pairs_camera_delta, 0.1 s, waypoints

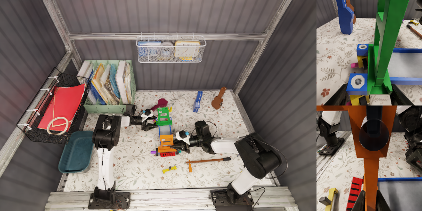R 77 219 833, -96 22 15, -7 -76 64, 14. L -19 109 988, 96 10 26, 8 77 -63, 58. Camera 894, 0 -63 -78

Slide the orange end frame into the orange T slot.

R: position x=+2 y=-1 z=+1 rotation rx=+0.1 ry=+0.1 rz=+0.1 grip=+18 | L: position x=+2 y=-1 z=-1 rotation rx=+0.2 ry=+0.1 rz=+0.0 grip=-41
